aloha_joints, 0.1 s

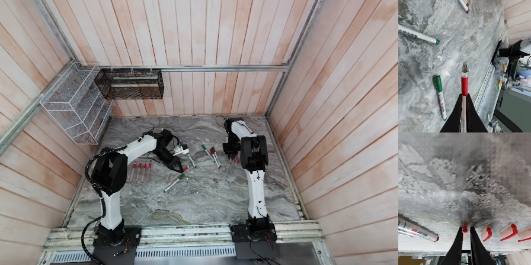R joints 6 136 111 -81 -1 6, 386 -257 14, -29 0 -96, -1 -100 0, 14. L joints -27 117 88 -64 46 19, 274 27 90, -37 -62 -69, -55 -46 70, 8. Camera -122 -56 889, 63 -2 -78, -3 -100 0
[-0.469, 2.042, 1.528, -1.119, 0.807, 0.326, 0.08, 0.106, 2.378, 1.939, -1.413, -0.023, 0.111, 0.15]

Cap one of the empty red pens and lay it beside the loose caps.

[-0.469, 2.042, 1.528, -1.119, 0.807, 0.326, 0.00, 0.108, 2.314, 1.856, -1.342, -0.019, 0.114, 0.13]
